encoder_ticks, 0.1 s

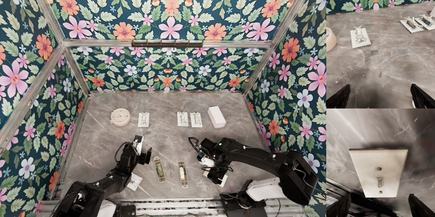R joints 40 80 42 -65 2 -8, 119 -213 56, -15 -17 -97, 75 -67 0, 86. L joints -27 73 12 33 -1 -2, 292 161 84, 79 -37 -48, -42 -91 1, 91. Camera -108 106 923, 61 -8 -79, -11 -99 2
2499,2955,2529,1308,2071,1952,86,1743,2876,2184,2418,2039,2023,91

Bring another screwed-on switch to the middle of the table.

2503,2954,2533,1335,2065,1943,86,1743,2876,2184,2418,2039,2023,92
